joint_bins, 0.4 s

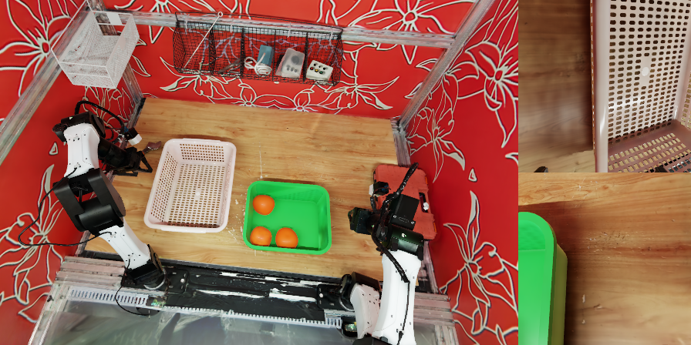R joints -14 45 42 -55 -17 -7, 213 -306 162, 59 16 -79, 2 -98 -18, 60. L joints 29 103 92 -88 25 29, 292 387 165, 10 -44 -89, 2 -89 45, 55. Camera -154 -16 971, 51 3 -86, 10 -100 2

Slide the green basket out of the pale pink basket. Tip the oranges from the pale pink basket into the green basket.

done
